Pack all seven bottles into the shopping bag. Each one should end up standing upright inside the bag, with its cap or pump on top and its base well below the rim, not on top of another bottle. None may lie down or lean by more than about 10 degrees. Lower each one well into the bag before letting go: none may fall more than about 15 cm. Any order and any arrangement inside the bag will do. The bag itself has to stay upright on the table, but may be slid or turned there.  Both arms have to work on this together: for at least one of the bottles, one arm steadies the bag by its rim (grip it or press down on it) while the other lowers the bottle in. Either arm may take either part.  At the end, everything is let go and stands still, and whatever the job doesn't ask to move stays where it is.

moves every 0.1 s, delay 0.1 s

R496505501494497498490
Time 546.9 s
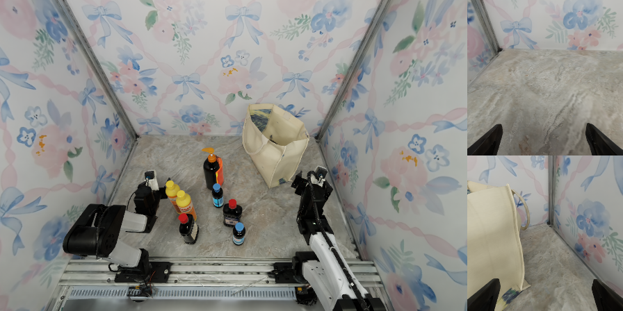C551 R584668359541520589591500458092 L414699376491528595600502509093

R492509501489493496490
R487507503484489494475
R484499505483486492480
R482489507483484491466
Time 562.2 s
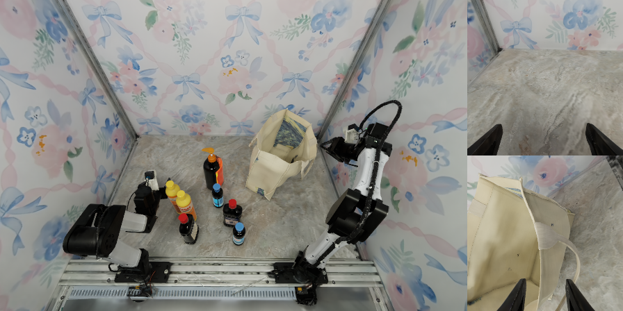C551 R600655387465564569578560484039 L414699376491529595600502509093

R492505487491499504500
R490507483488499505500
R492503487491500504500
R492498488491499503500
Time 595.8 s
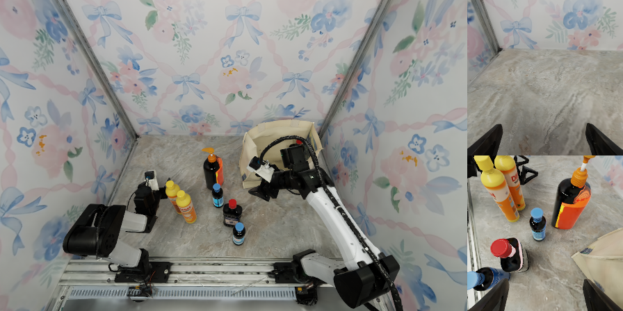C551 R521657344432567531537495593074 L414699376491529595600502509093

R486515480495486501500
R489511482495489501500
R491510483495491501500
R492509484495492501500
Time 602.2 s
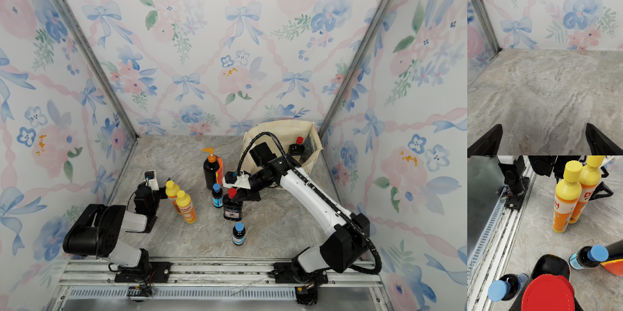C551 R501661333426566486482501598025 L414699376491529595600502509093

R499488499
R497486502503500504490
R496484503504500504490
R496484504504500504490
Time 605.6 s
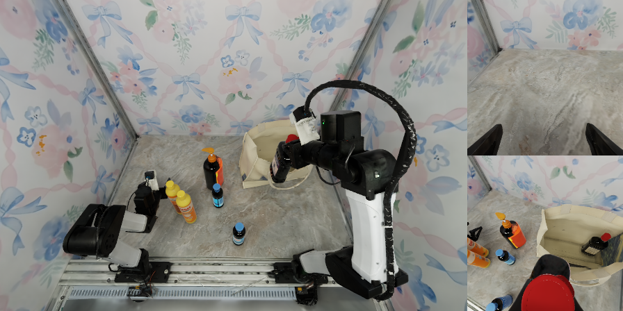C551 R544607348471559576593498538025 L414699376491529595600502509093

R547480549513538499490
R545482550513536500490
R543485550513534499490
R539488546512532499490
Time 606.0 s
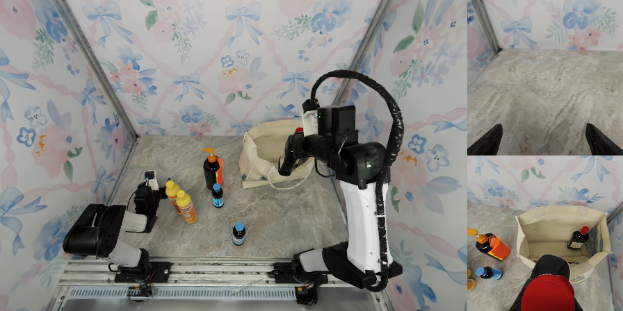C551 R552608356489559580599498515025 L414699376491529595600502509093

R537491544511531499490
R536497544510530498490
R536500544509530498490
R537504544509531497490
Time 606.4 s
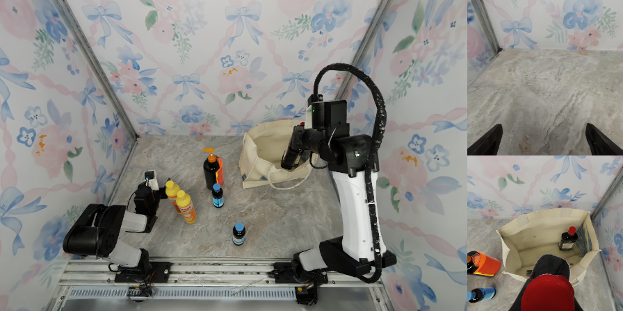C551 R557610364502558581600500497025 L414699376491529595600502509093

R538505544510532497490
R537510543509532497490
R537513543508532498490
R535517542508531498490
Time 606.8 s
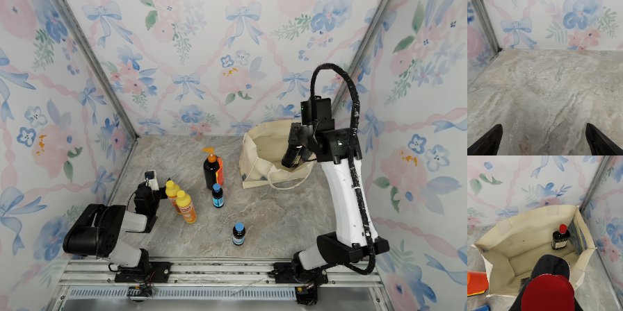C551 R561617372516561578598501479025 L414699376491529595600502509093

R534520540507530497490
R531512531508525496490
R530509528508524495490
R530506525509523494490
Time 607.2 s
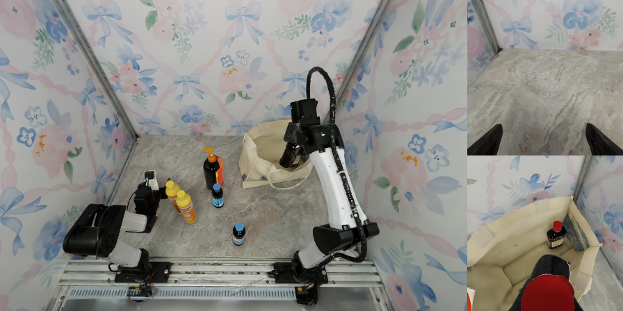C551 R563627380525565572594503465025 L414699376491529595600502509093

R530506524509522493490
R530508523507521492490
R529507520506520492490
R529503518507518492490
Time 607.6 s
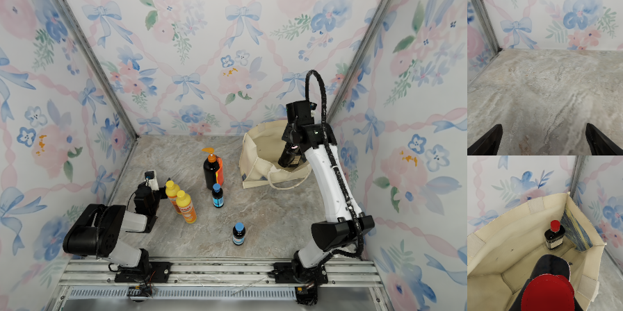C551 R564632384529566569590504457025 L414699376491529595600502509093

R528501515507517491490
R528500514507516491490
R527500514506516490490
R527501514506516490490
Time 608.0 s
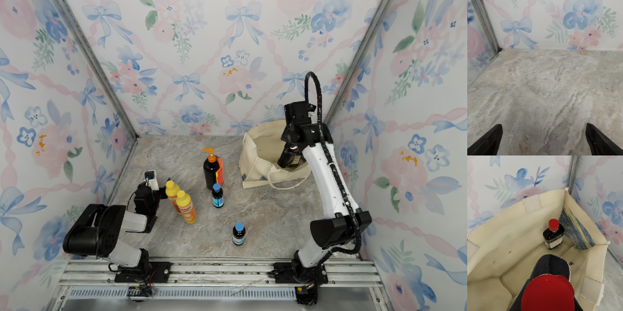C551 R565635385531567567589505454025 L414699376491529595600502509093

R527502514506515490490
R527499512506515490490
R526496511506514490490
R526493510507514489490
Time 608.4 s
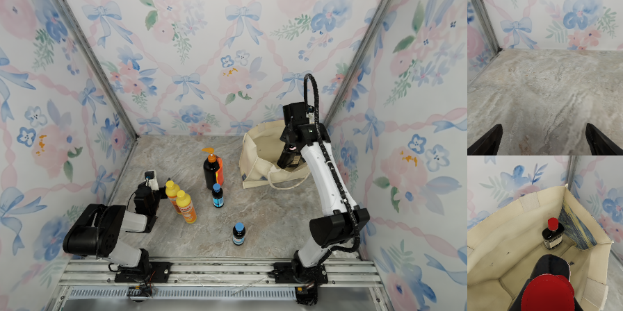C551 R565638386532568566587505452025 L414699376491529595600502509093

R526492510507513489490
R526491510507513489490
R526492509507513489490
R525492508506512489490
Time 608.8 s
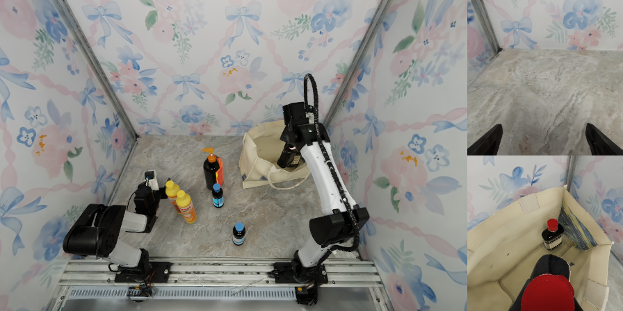C551 R566638387533567566587505451025 L414699376491529595600502509093

R522493505505511490490
R518492502504509492490
R514492500503507493490
R512493498502506494490
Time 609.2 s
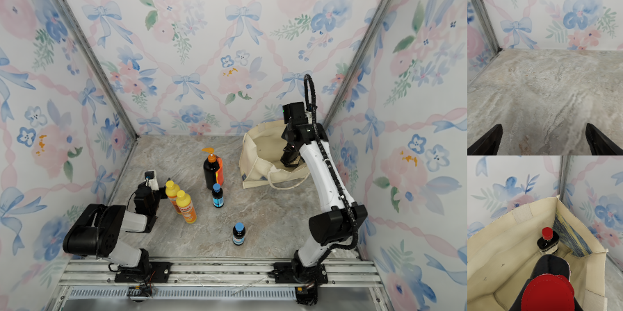C551 R569637390540563566584503446025 L414699376491529595600502509093

R509495497501505495490
R506497497500503497490
R503498498
hold
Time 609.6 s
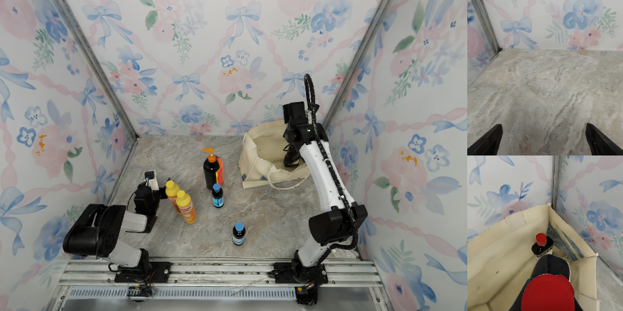C551 R571636389546560565582501442025 L414699376491529595600502509093

hold
hold
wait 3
R500499499
R499498499
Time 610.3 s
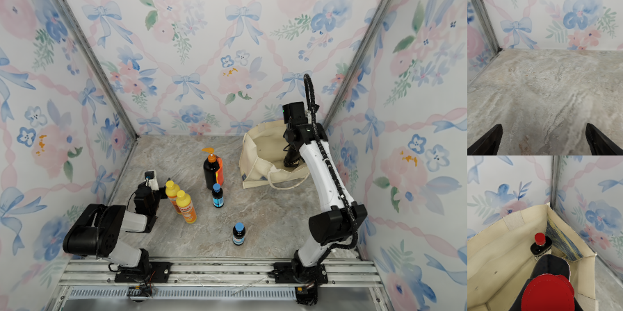C551 R572636389546561565582500442025 L414699376491529595600502509093

hold
hold
hold
hold
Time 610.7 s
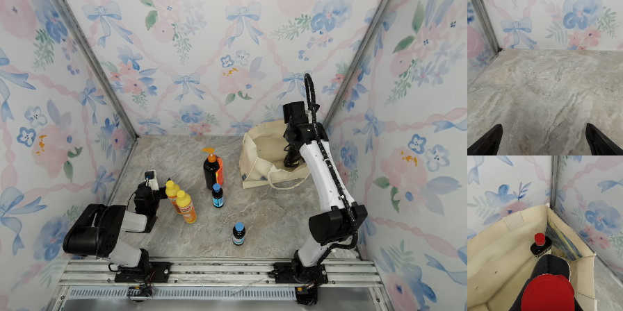C551 R572636389546561565582500442025 L414699376491529595600502509093

hold
R503507504502504501490
R507513508503509502490
R510526512502513502490
R513538516500515501490
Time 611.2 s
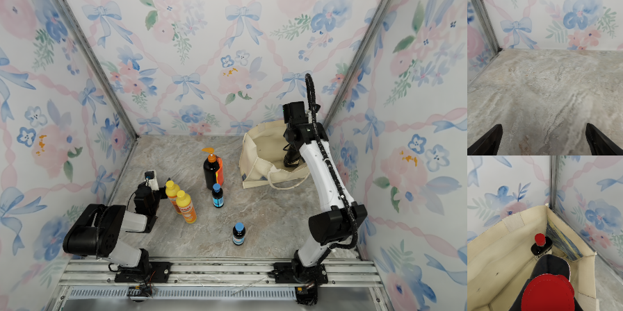C551 R572636389547560564580502440025 L414699376491529595600502509093

R515547517498516500490
R515548516498515500490
R515544513499515499490
R515541511500514499490
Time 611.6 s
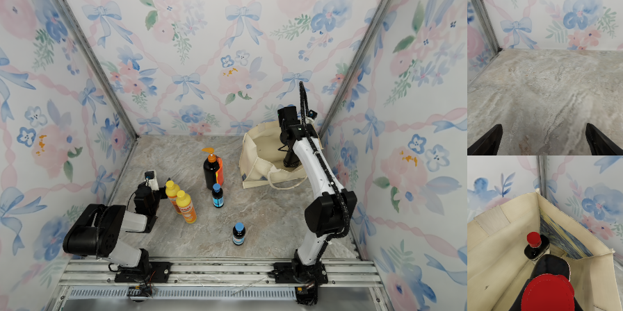C551 R575650395554564555571501430025 L414699376491529595600502509093

R515537510500513498490
R514534508500511497490
R512525504500509497490
R511522502499507497490
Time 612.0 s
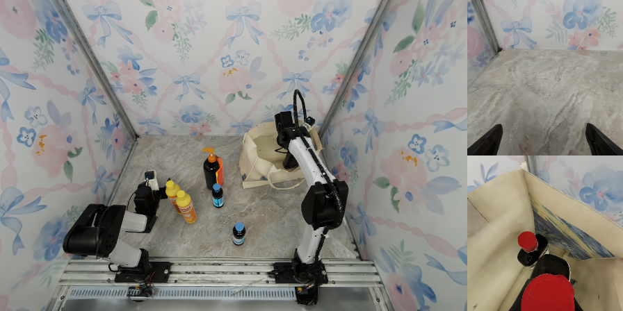C551 R577661399558565549564501423025 L414699376491529595600502509093

R510519500499507496490
R510519500498506496490
R510519498497506496490
R509518497497505496490
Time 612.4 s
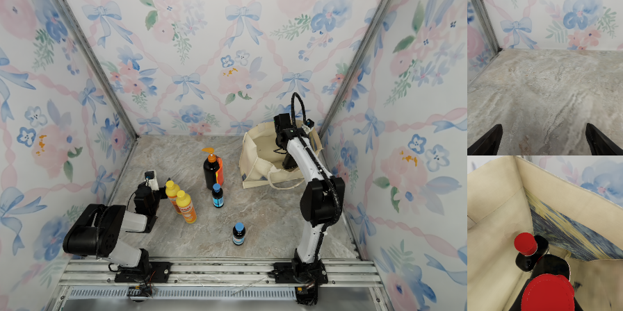C551 R578665401560565548561502420025 L414699376491529595600502509093

R509517496497505496490
R509516496497504496490
R509517497496504496490
R509518497496504496490
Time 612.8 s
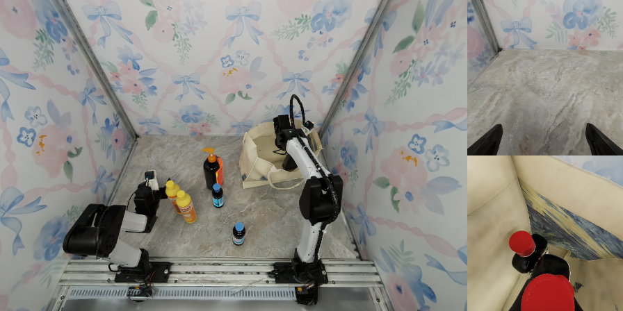C551 R579667401561565546559502419025 L414699376491529595600502509093

R509515496496504496490
R508511495497503496490
R507508495498503496490
R507507494498503496490
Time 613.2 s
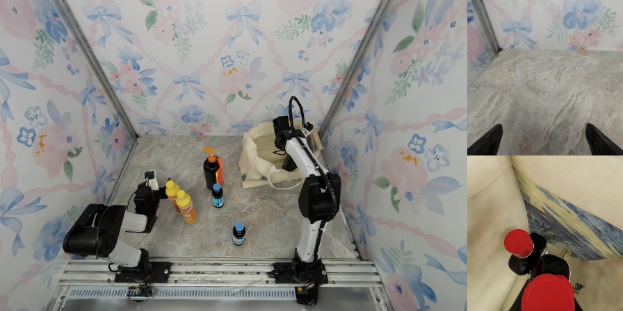C551 R579670401561566544558500419025 L414699376491529595600502509093

R507507494498503496490
R507506494498503496490
R506505495498502496490
R505503496498501497490
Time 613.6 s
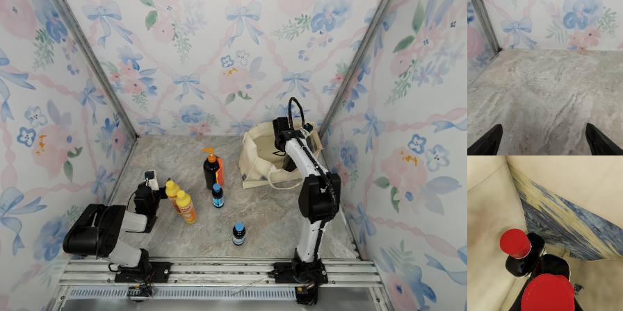C551 R580671401563565543557499418025 L414699376491529595600502509093

R503502497
R502500498
hold
hold
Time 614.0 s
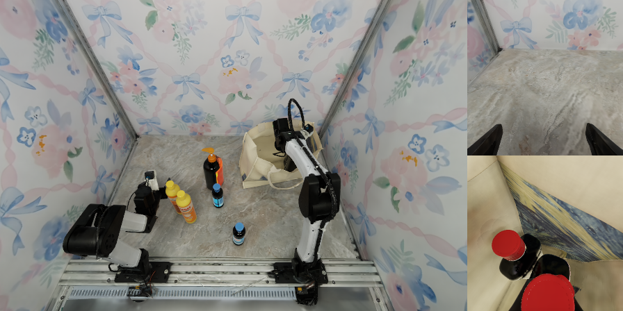C551 R581672400565564542556498417025 L414699376491529595600502509093

hold
R500510500499501500490
R500520501499502501490
R500526501499503501490
R500529502499503502490
R500523503
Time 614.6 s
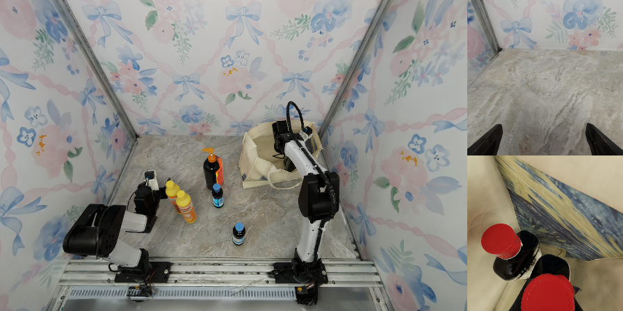C551 R581676400565564540555497416025 L414699376491529595600502509093

R500519501
R500513499499501501533
R500511499499500501533
R499510499498500501528
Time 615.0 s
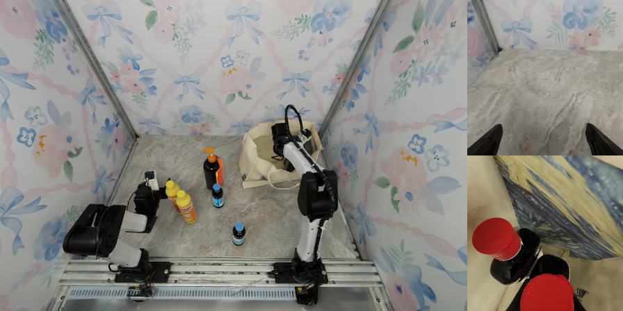C551 R582679401566563541553499415042 L414699376491529595600502509093

R497513497496499503500
R495517494494498504500
R494518494493498505500
R494518494493498505500
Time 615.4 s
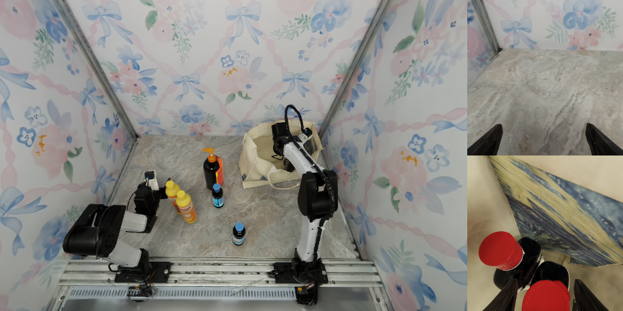C551 R583677402568560542552500414056 L414699376491529595600502509093

R487506493493495506500
R482494492494493506500
R477486491496492506500
R475476492500491505500
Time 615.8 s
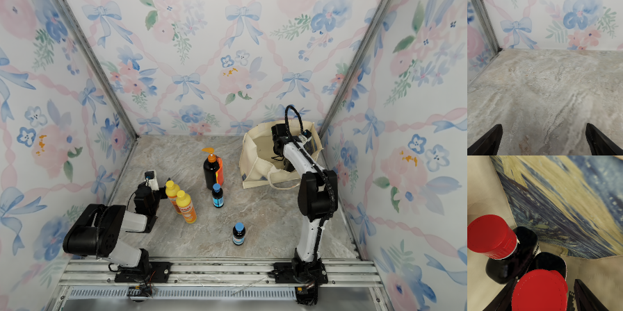C551 R581680400565565539554497416056 L414699376491529595600502509093

R469469493503490506500
R468465494505489506500
R463463493505487507500
R458462493506484508500
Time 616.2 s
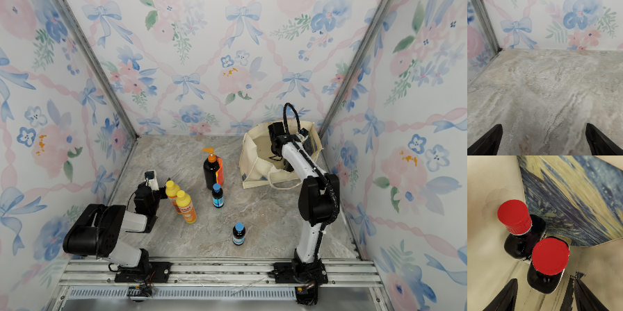C551 R574675398559568544560500420056 L414699376491529595600502509093

R451457492507481509500
R446452492509479509500
R447453491509479508500
R449456492509479507500
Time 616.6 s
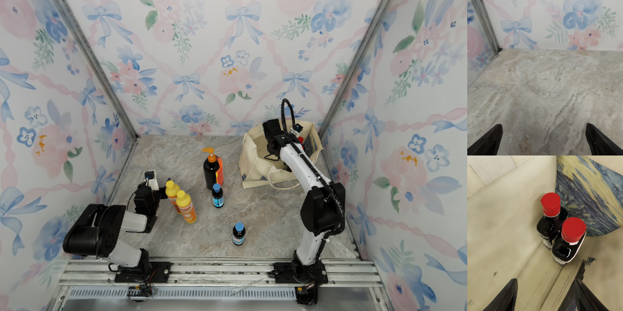C551 R561664395545568557571511431056 L414699376491529595600502509093

R451458493509479506500
R450458494510478506500
R450459495510478506500
R449458495510477506500
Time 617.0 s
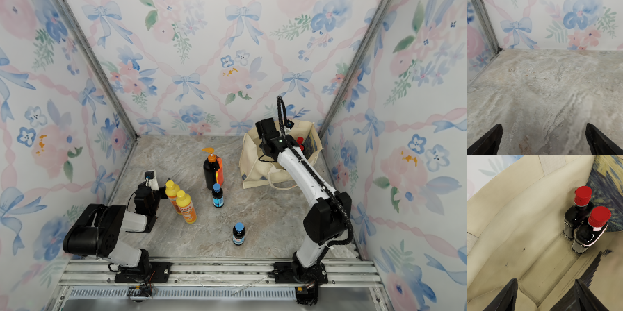C551 R547656392530567568582518446056 L414699376491529595600502509093

R463466497509483504500
R464467497509483504500
R463468496509483504500
R456468493509480504500
